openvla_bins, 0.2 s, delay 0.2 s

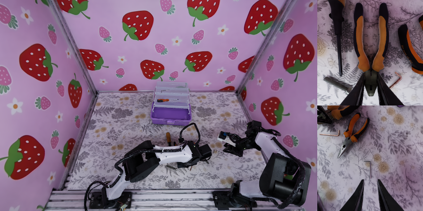R 377 241 849, -42 41 81, 42 -70 57, 29. L 140 317 859, -4 42 91, 98 -14 11, 26. Camera 880, -1 -64 -77

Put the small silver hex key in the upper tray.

128 128 128 128 128 128 80 126 105 107 127 132 133 0
